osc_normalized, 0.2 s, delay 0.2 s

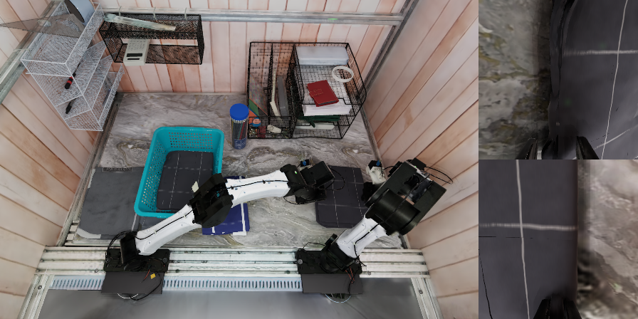R 221 -475 20, 22 12 -97, -3 -99 -13, 9. L 224 -296 25, 18 -51 -84, -2 -86 52, 29. Camera -182 -14 909, 53 0 -85, 1 -100 1

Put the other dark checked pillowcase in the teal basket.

[-0.005, 0.002, -0.001, 0.000, 0.000, 0.000, 1.00, -0.002, -0.005, -0.025, -0.010, -0.002, -0.001, 0.44]
